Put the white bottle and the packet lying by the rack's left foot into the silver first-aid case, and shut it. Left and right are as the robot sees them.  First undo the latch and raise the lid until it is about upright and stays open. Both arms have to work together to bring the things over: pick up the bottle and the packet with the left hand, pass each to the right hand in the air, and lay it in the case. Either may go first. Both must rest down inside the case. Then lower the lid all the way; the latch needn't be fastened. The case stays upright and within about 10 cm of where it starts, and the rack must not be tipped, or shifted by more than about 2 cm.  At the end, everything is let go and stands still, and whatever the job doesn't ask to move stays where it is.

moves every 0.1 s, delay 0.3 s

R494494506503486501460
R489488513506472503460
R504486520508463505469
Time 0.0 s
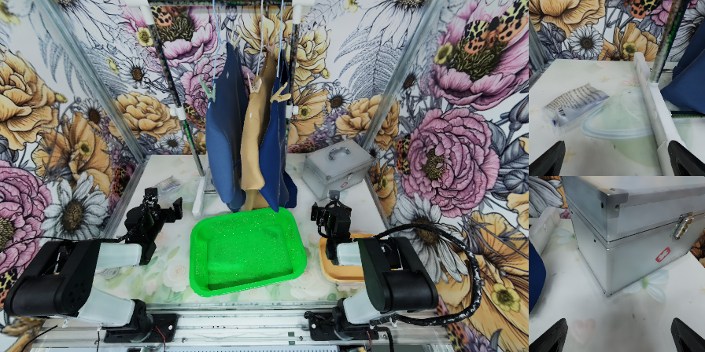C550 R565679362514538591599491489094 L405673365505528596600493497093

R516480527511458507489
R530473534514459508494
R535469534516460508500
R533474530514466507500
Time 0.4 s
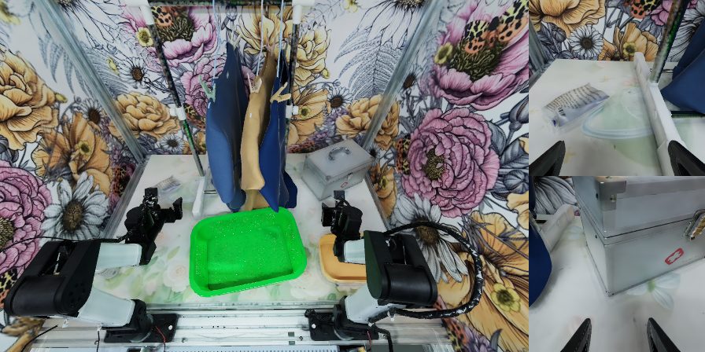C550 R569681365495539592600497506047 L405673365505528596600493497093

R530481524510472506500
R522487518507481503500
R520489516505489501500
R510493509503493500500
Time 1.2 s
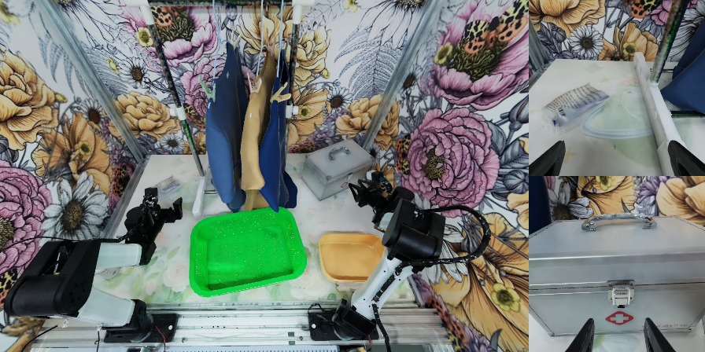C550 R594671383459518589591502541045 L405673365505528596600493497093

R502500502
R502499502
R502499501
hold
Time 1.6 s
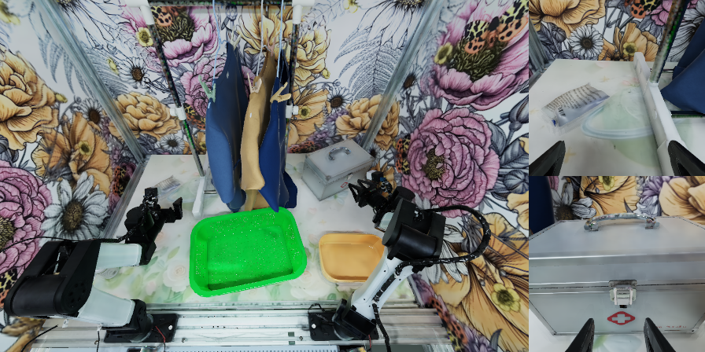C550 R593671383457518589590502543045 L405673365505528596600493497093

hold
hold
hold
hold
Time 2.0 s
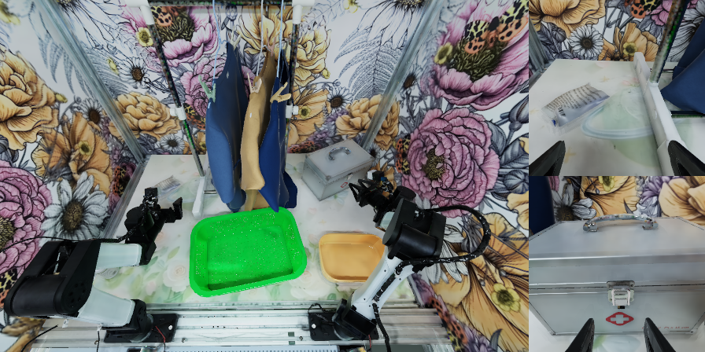C550 R594671383456517588590503544045 L405673365505528596600493497093

R499501509
R498503516500502500500
R495504519
R493504517
R489501516500501500500
R490499515
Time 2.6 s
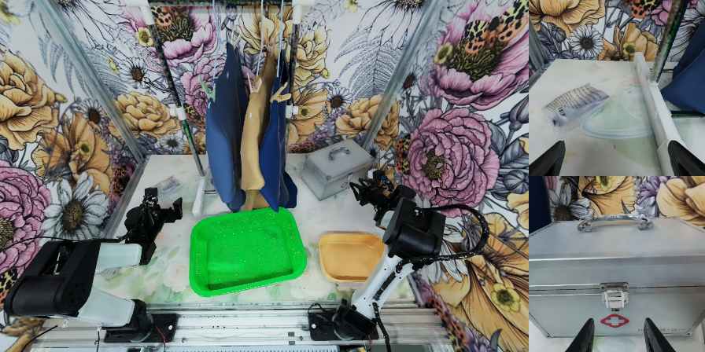C550 R595671385457517589590502543045 L405673365505528596600493497093

R493497511501500499495
R495498507501500499495
R497498504501500499494
R497500503500500500494
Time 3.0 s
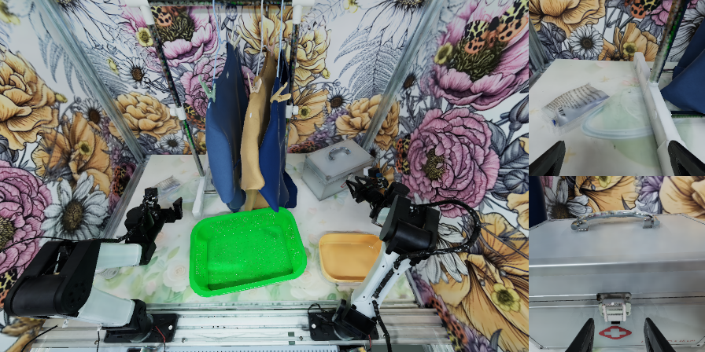C550 R592673389457518588590503544044 L405673365505528596600493497093

R497500502500500500494
R497500502500500500494
R496500502500500500494
R497500502500500500494
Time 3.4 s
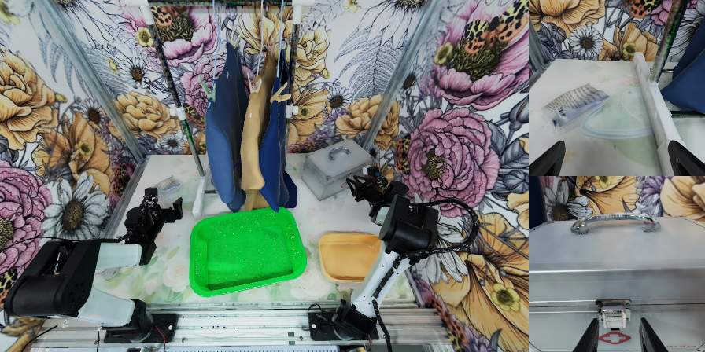C550 R592672390456518588590502544035 L405673365505528596600493497093

R499500501500501500494
R501500501500501500494
R501500500500501500494
R501500500500501500494
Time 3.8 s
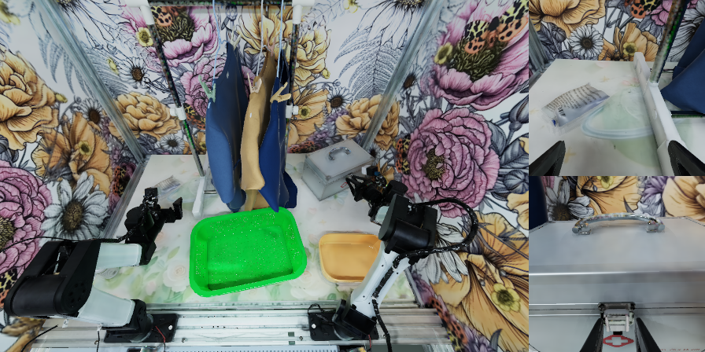C550 R591672391456518588590502544027 L405673365505528596600493497093

R501500500500501500494
R502500500500501500494
R502498495499500500495
R503497491498499501495
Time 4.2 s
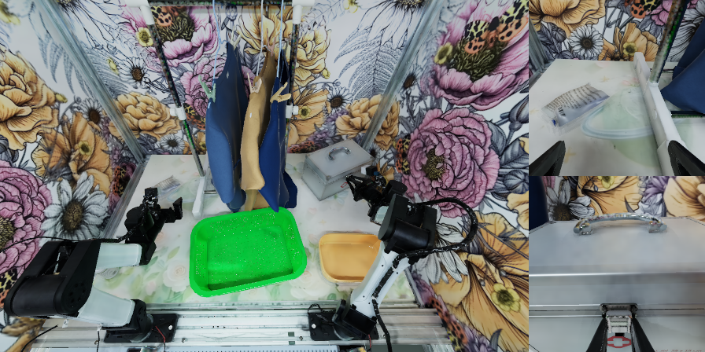C550 R591672391456518588589502545021 L405673365505528596600493497093

R504492489498499501507
R503488488
R503482487498500502500
R504475486
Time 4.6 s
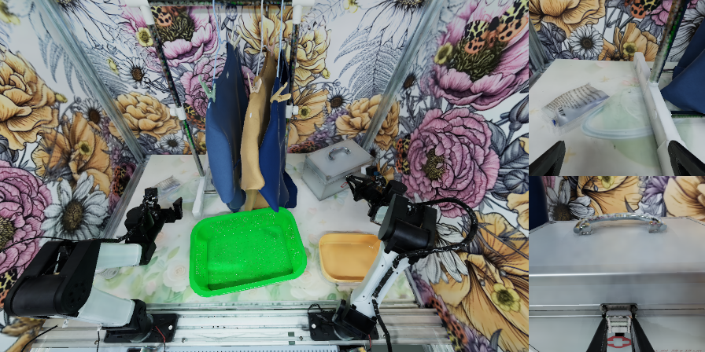C550 R591672391456518588589502545020 L405673365505528596600493497093

R504472488
R504469489
R503469491501500502500
R503468492
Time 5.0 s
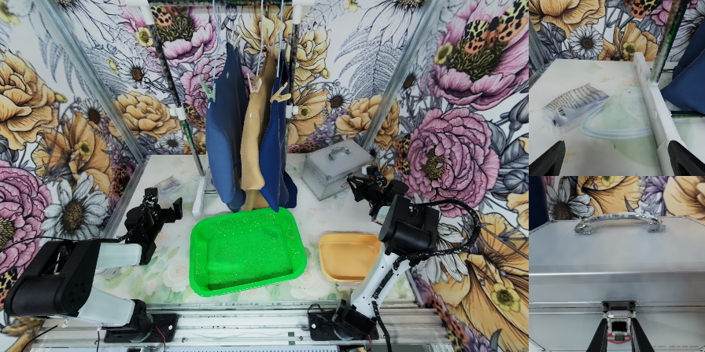C550 R591671390456520588590502544021 L405673365505528596600493497093

R504472493501501501520
R506477494500502500520
R507482482493508498512
R507492469484513497500
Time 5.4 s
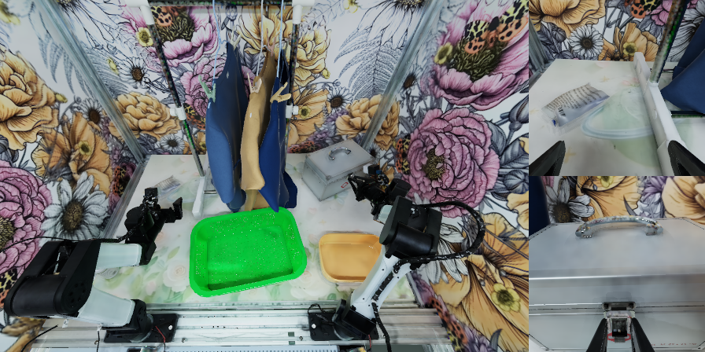C550 R592670389456521587590504544024 L405673365505528596600493497093

R496482465481516495526
R486472467481517493527
R478466480489510494514
R472467490496503495500
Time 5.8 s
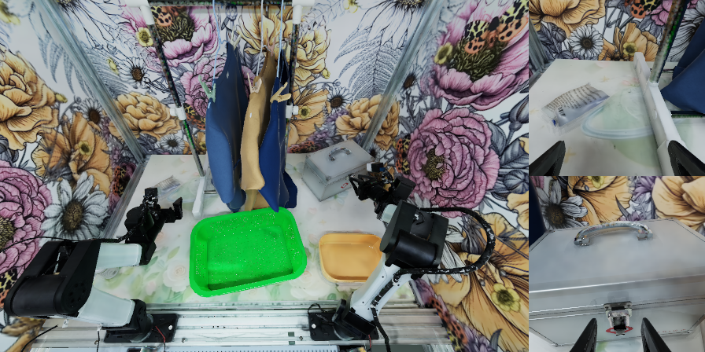C550 R593665384464528589593507536045 L405673365505528596600493497093

R482485494497500498500
R493495495
R498494495
R498490496
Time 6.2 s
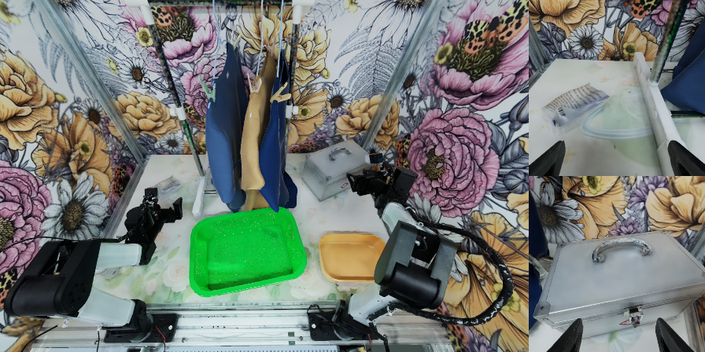C550 R588652380475537590597502526066 L405673365505528596600493497093

R498489497
R497488497502499498500
R497487497503499498500
R498488498503499498500
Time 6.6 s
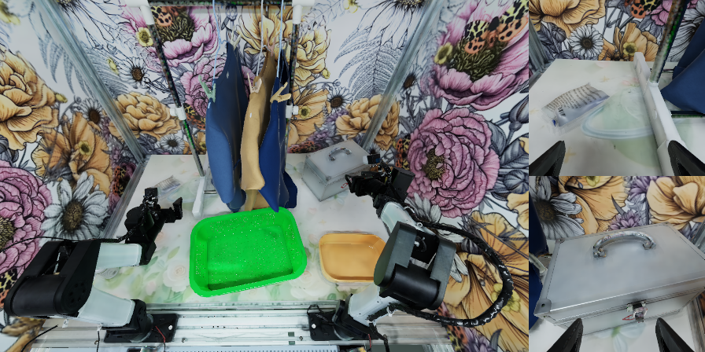C550 R587654379476540589597503525066 L405673365505528596600493497093

R498493499
hold
hold
hold
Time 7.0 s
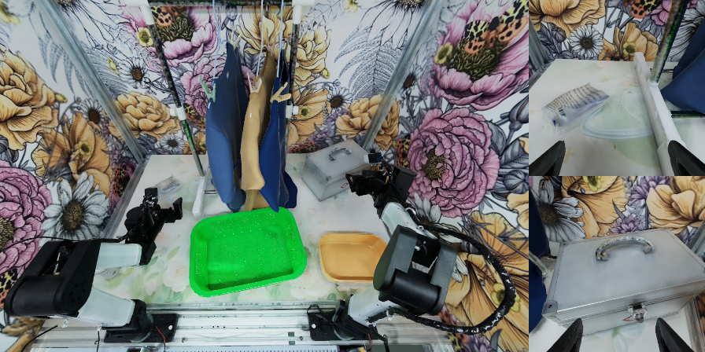C550 R587651378477539589597502524066 L405673365505528596600493497093

R493504511498497500500
R486507520497494500500
R475510540495490500500
R467519552493487501500
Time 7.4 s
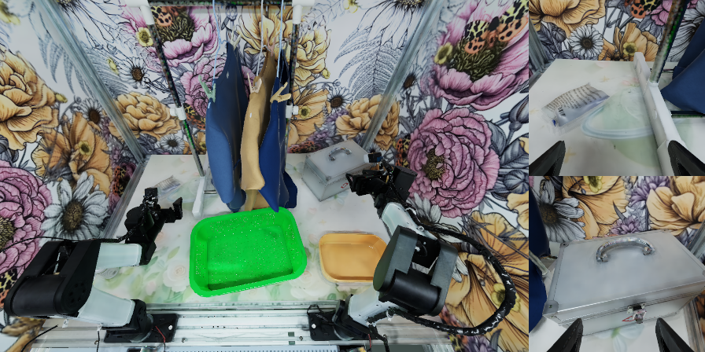C550 R587651378477538589597501525066 L405673365505528596600493497093

R468524554491487501500
R471526548491489500500
R482531532489493498500
R490536521487496496500
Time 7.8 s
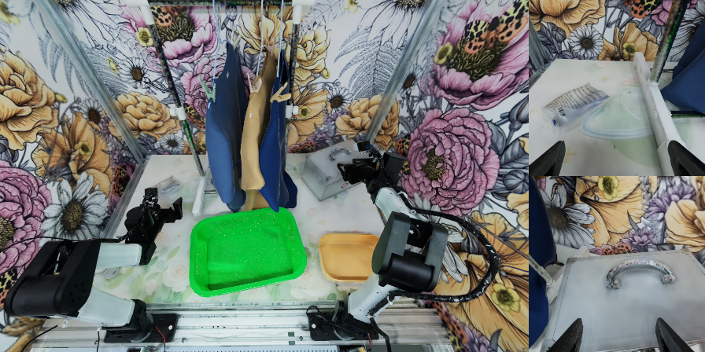C550 R578649392467539586593500536066 L405673365505528596600493497093

R496538510486499496500
R500538506486500496500
R500530503490501498500
R501521503494500500500
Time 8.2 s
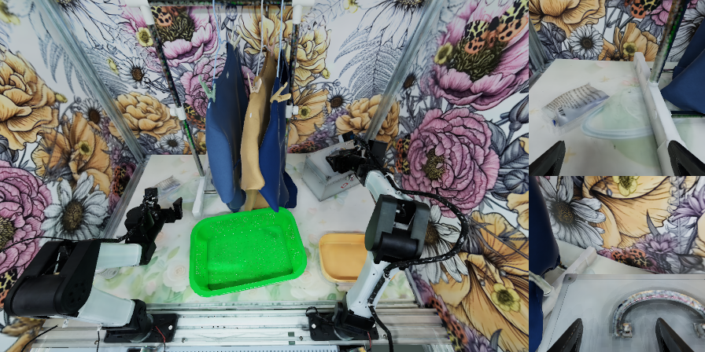C550 R572652404461545580590499544066 L405673365505528596600493497093

R501517502496501501500
R501516502496501501500
R501516502496501501493
R501516502496501501493
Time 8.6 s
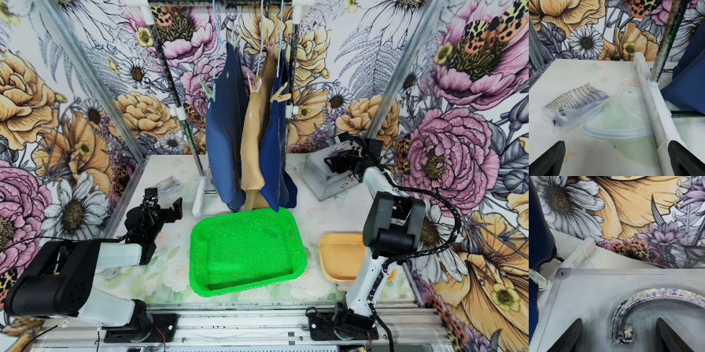C550 R571656405461550577589499545066 L405673365505528596600493497093

R501516502496501501491
R501516502496501501495
R501515502497501501485
R501511501497500501487
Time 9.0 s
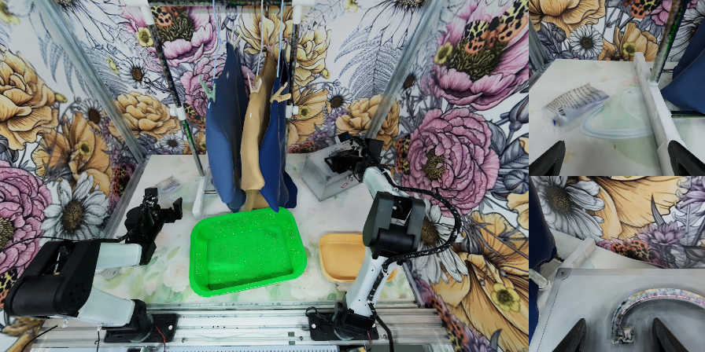C550 R571656405461550577589499545058 L405673365505528596600493497093

R500511499497500501460
R500511499497500501460
R504503495491507498474
R507495493486514496483
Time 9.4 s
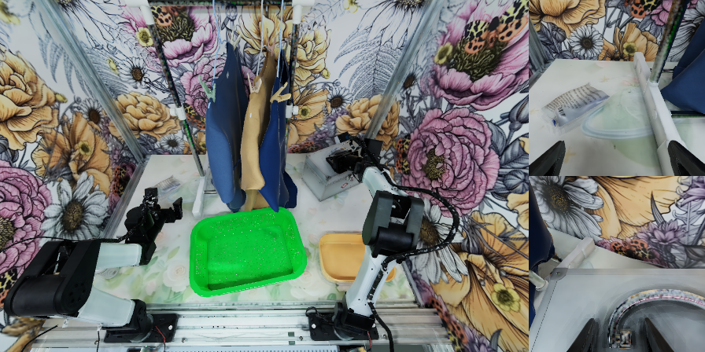C550 R571657406462551577589499545043 L405673365505528596600493497093

R507494490481518495482
R507493488479520494482
R508494488478521495490
R509495489478521495490
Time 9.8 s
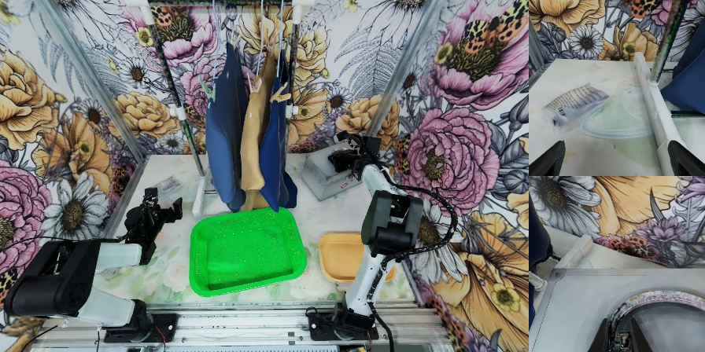C550 R571657407465556576591500542019 L405673365505528596600493497093

R509494493481519496490
R508493495483517497490
R509492497488514498490
R508490498492512498490
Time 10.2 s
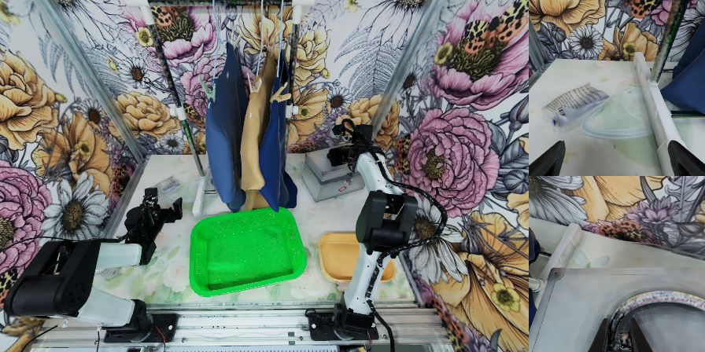C550 R570654406480570568596500529019 L405673365505528596600493497093

R507492494494509499490
R505494491494506500490
R504471491499506504522
R503447490504506507522
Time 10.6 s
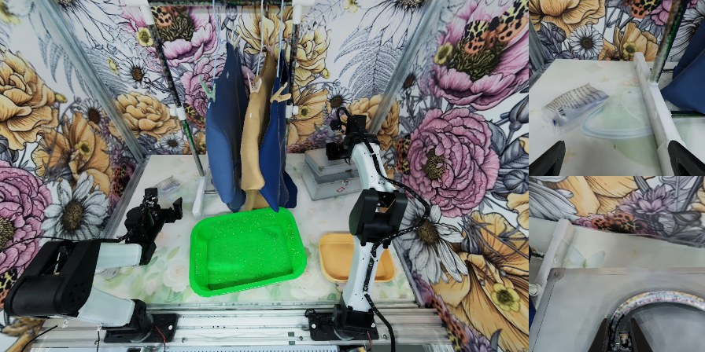C550 R569653408486577562598500522019 L405673365505528596600493497093

R506422476518512521519
R509410465531517533500
R514427437534524547500
R521424430540530554500
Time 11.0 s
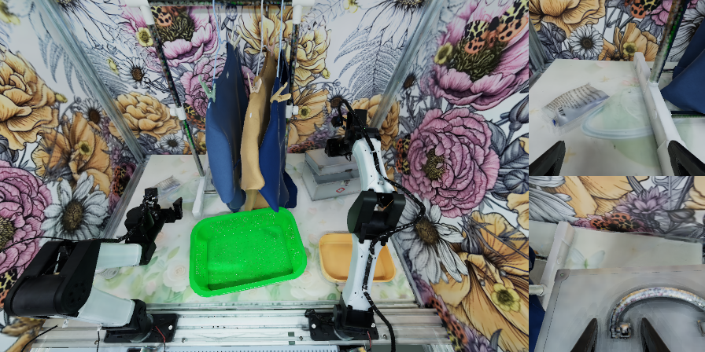C550 R569647407488578561599503516039 L405673365505528596600493497093

R518437439539530559523
R514449452537528563523
R510467475533523566512
R508482487529519568500
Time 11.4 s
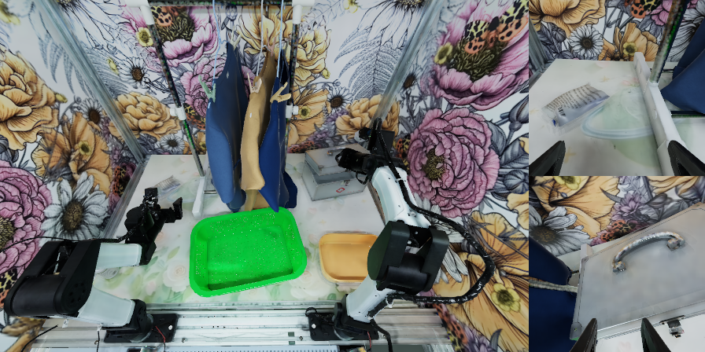C550 R574640383481560578590542490045 L405673365505528596600493497093

R506491500526514561500
R505495507524511553500
R502506511517507536500
R499517509509504523500
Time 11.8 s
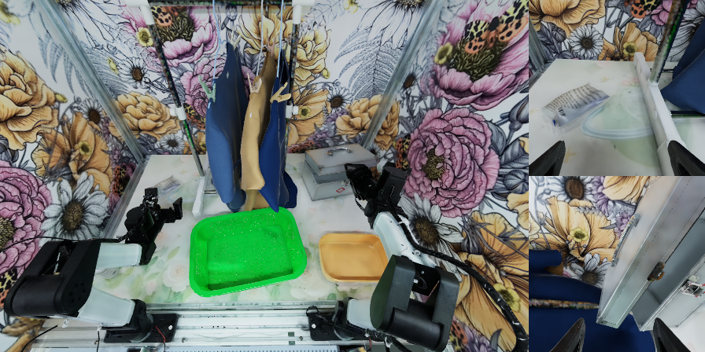C550 R576645372481531593541589479061 L405673365505528596600493497093

R500501504508502510500
R499486501510501503500
R499476499511501499500
R499478498510500498500
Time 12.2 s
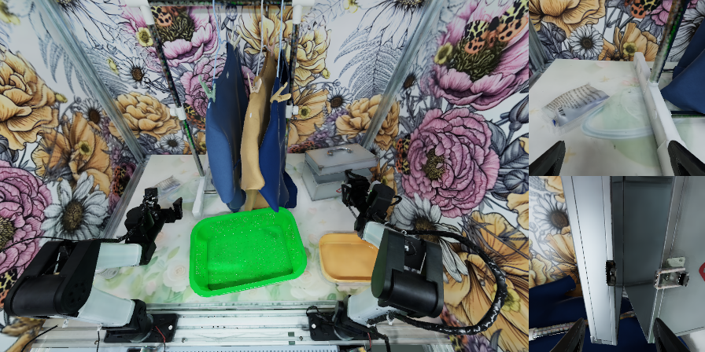C550 R576658375482520596503598480061 L405673365505528596600493497093

R499483497507500498500
R500485497506500498500
R500487497505500498500
R500488497505500498500
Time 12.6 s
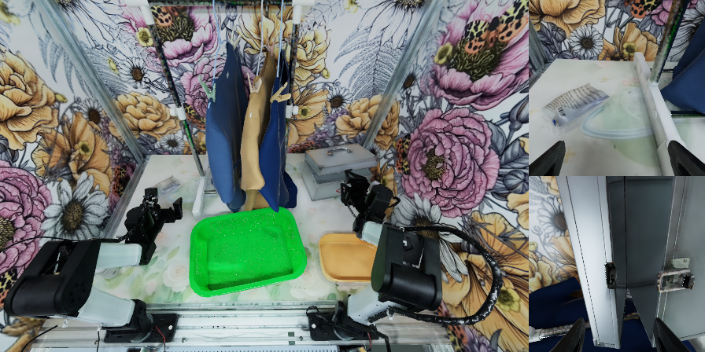C550 R576657376482517597499599483062 L405673365505528596600493497093

R500489497504500499500
R500491498
R500494499
hold
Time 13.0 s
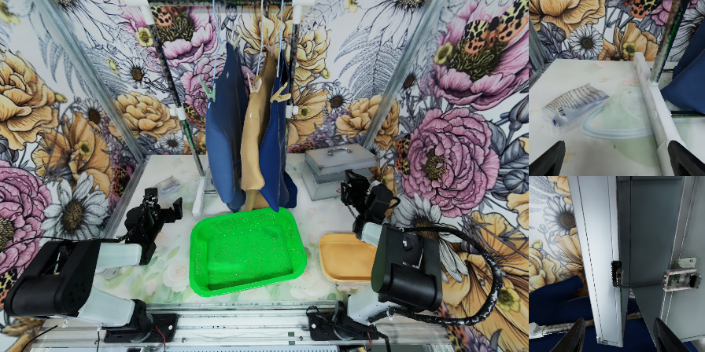C550 R576656376482514597500599486062 L405673365505528596600493497093

R501502500
R501503500
R501502500
R500502500
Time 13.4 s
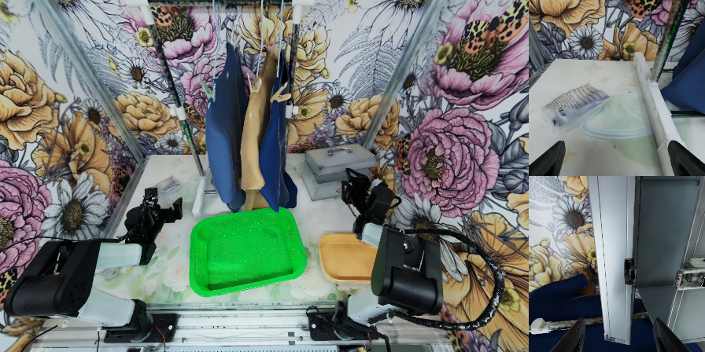C550 R576654376482511598501599489062 L405673365505528596600493497093

R500502500
R500502500
R500502500
R500502500
R500502500
R498496509503498501500
R495491519507495501500
R496495529505496501500
R495497536503498500500
R492496532502498500500
R492497528501499500500
R496464520511500500500
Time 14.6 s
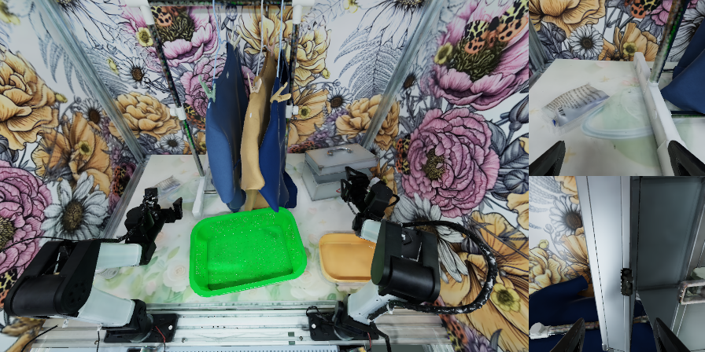C550 R576655380480510597499599490062 L405673365505528596600493497093

R498430516521501500500
R498408512534501501500
R496394509545501503500
R495398514548501503494
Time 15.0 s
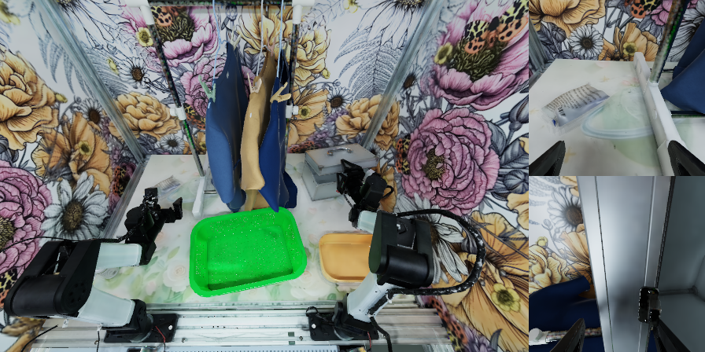C550 R573651387478506597499600493062 L405673365505528596600493497093

R495409517546502503494
R494427520539502503482
R494440523533502502485
R494454522525502500476
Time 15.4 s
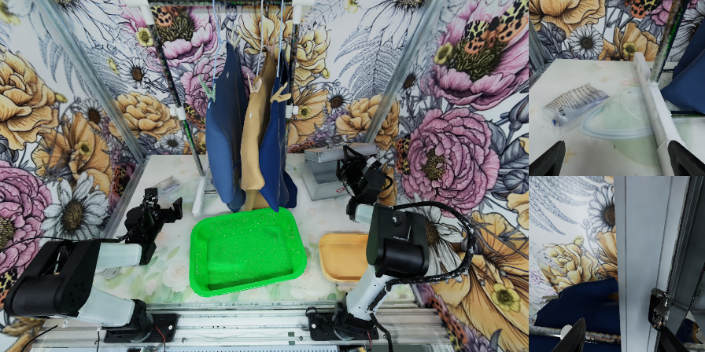C550 R572637394479484596494599515059 L405673365505528596600493497093

R495465521518502499483
R495478517510502498475
R495487516504501497483
R496499519495501496480
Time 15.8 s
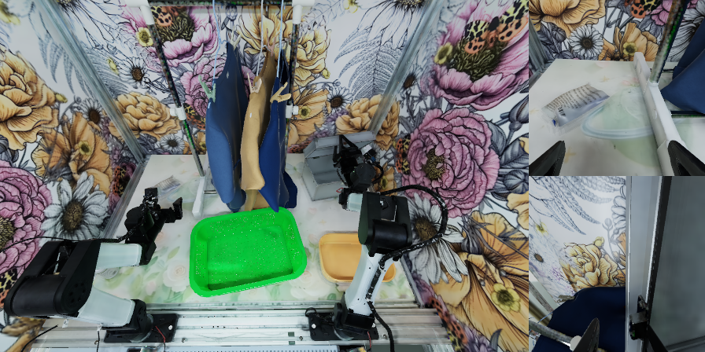C550 R570632405479468592492595531036 L405673365505528596600493497093

R496508524487501495489
R494516533475501495495
R494530540462501495500
R493525543462501494500
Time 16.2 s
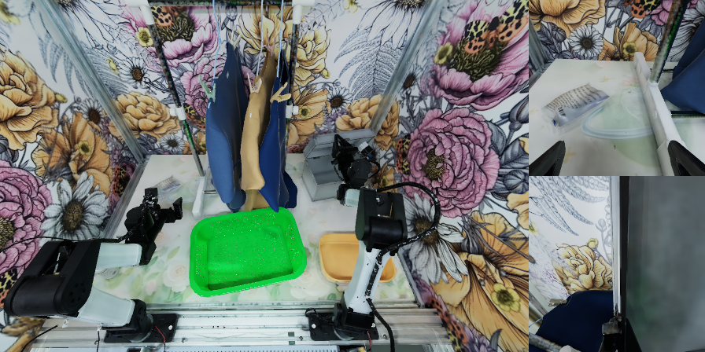C550 R569632411479470593494595530004 L405673365505528596600493497093

R493520540466501495500
R495513526479501498498
R497504516492500500498
R498503508
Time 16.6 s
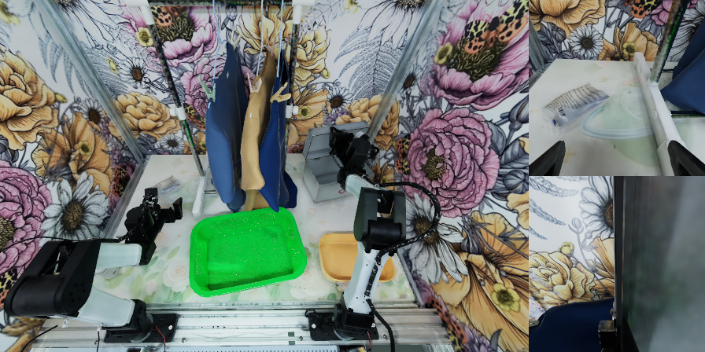C550 R567632420477489597498599511003 L405673365505528596600493497093

R498503507
R498503507500500502538
R498502507500500502538
R498501494499499500525
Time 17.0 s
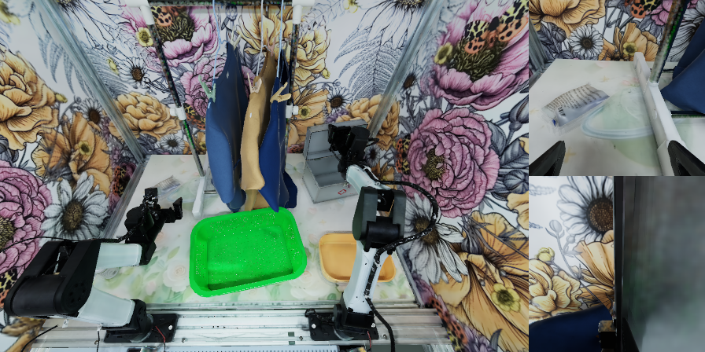C550 R566632425478504597502600497003 L405673365505528596600493497093

R498499482499498499500
R502502459496497498500
R505498438495497497500
R507492424494496494500 L505523496484517504500
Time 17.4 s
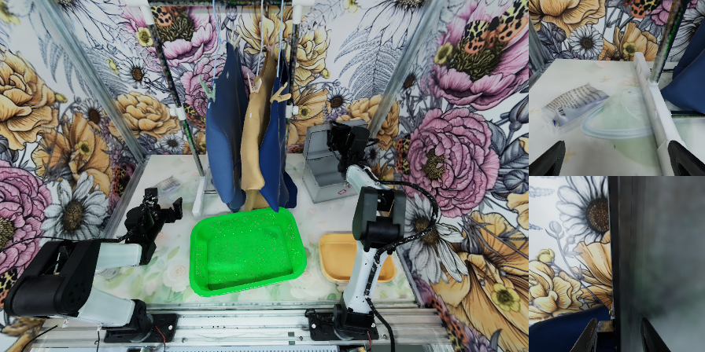C550 R566632425478504597500600496039 L405673365505528596600493497093

R511498420491496491500 L509546491467534509500
R509509419487495485531 L497544497460544511500
R505522417483493480531 L490533501459549510500
R502529418481491477516 L484527501458549509500
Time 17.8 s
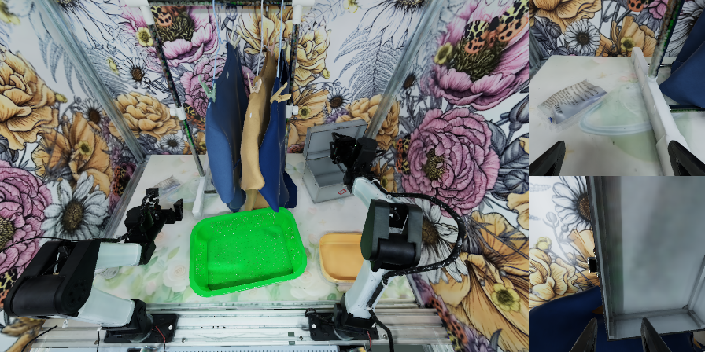C550 R566635409476511596500599488039 L406674365507531595600494495093

R502531418480491476500 L483526495455549509500
R503526429482492479500 L479522499456546509500
R502522438485494481500 L471514507458544510500
R502515457490496487500 L469506524471534509500
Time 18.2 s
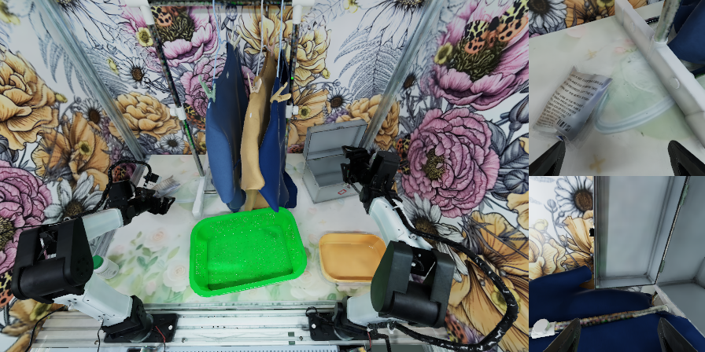C550 R570635383476526594515596478070 L396680374528561574593502464093

R502510470494498491500 L469501535483524508500
R501509483496498495500 L484504513488515504500
R500509490497498497500 L501509485488508500500
R500508493497499499500 L509510474488505497500
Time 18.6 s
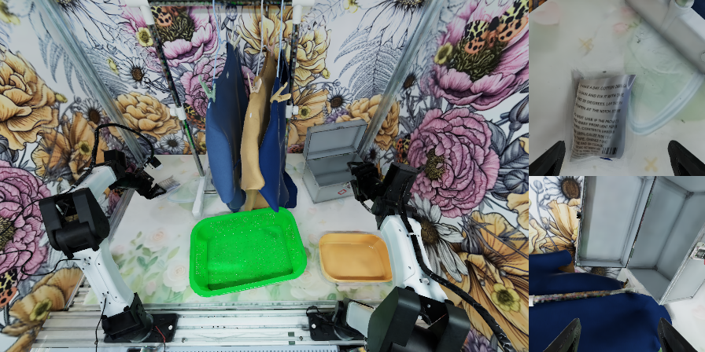C550 R573636363479541589535588468070 L384681391537583542574501433093

R500507494 L506507482492503497500
R500506495 L505505488495502498500
R500505495 L504504490496501498500
R499504496 L503503492497501498500
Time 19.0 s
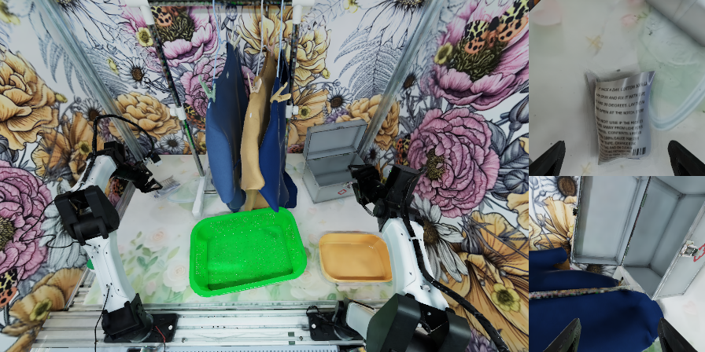C550 R573636361479543588537587466070 L381682394537587533568499427093

R499502497 L502502494
L501500497
hold
hold
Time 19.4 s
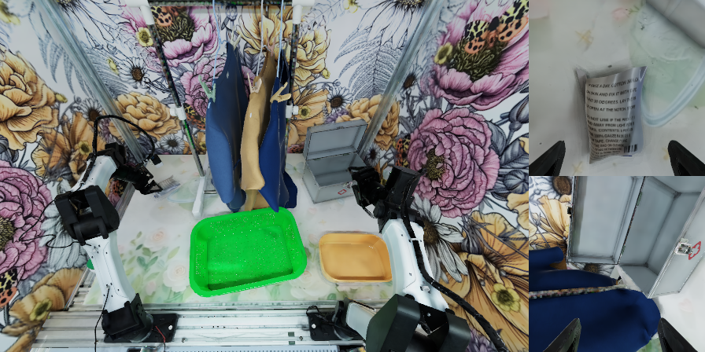C550 R573638360480544587537586465070 L382683392538587530567496426093

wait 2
L501499501
L501499502
L497508511503495501500
L493517521506489502500
L497528519505491501500
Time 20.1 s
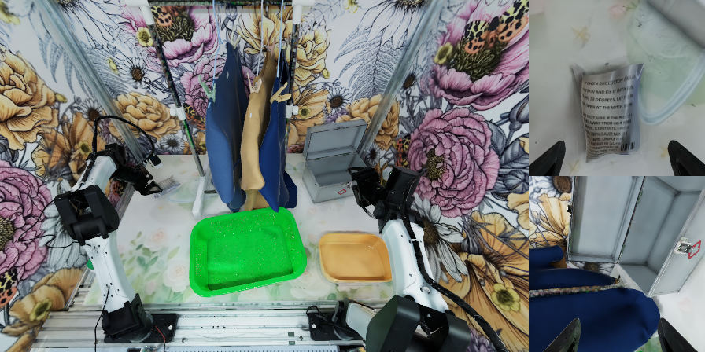C550 R573638359479544587537586465070 L382684391539588529567495426093

L501530517504494502500
L502524515503497502500
L503525511501499502500
L505522506
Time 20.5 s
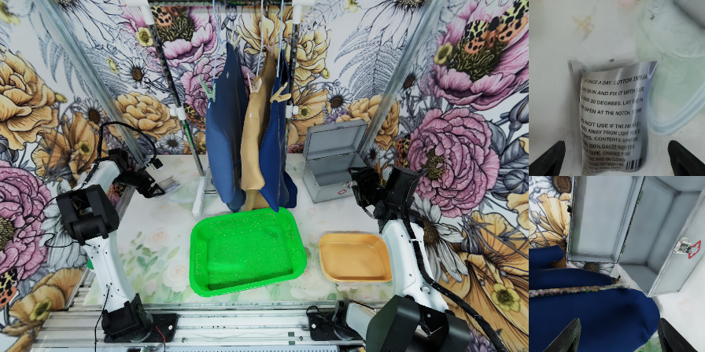C550 R573638359479544587537586465070 L381690392538587531570494429093

L506519500497500501500
L505514500497499501500
L503510502
L503509502498499501494
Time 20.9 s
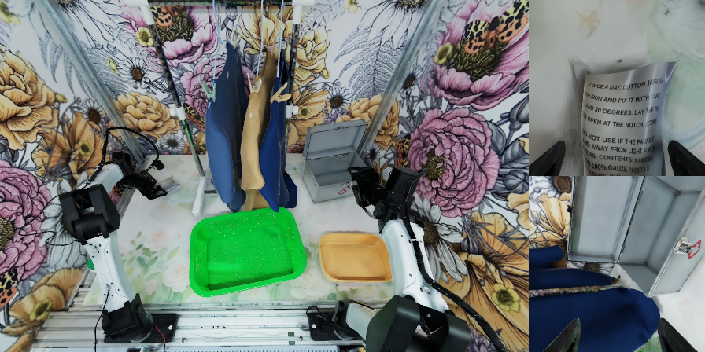C550 R573638359479544587537586465070 L381695394537586534571497430093

L503509502498499501494
L503509502498499501488
L503509502498499501488
L502508502498500501488
